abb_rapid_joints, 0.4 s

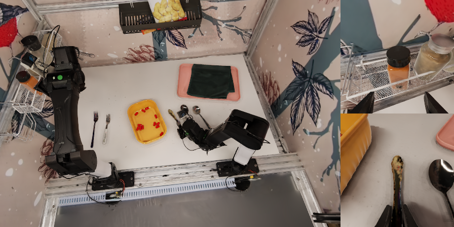R joints 54 97 22 40 22 15, 264 -49 21, 74 39 -55, 46 -89 -2, 13. L joints 4 84 103 -63 -60 -41, 314 470 401, 29 89 -34, 95 -31 0, 62. Camera -170 25 945, 47 -3 -88, -10 -99 -2
T_ROB_R: MoveAbsJ [54.0,97.2,21.5,39.9,22.0,15.5], vmax, fine, tool0;
T_ROB_R: g_MoveTo 12.6;
T_ROB_L: MoveAbsJ [4.4,84.3,103.2,-62.7,-59.6,-40.7], vmax, fine, tool0;
T_ROB_L: g_MoveTo 62.1;

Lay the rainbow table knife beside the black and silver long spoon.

T_ROB_R: MoveAbsJ [54.5,99.8,19.7,44.6,25.1,16.2], vmax, fine, tool0;
T_ROB_R: g_MoveTo 0.5;
T_ROB_L: g_MoveTo 61.8;
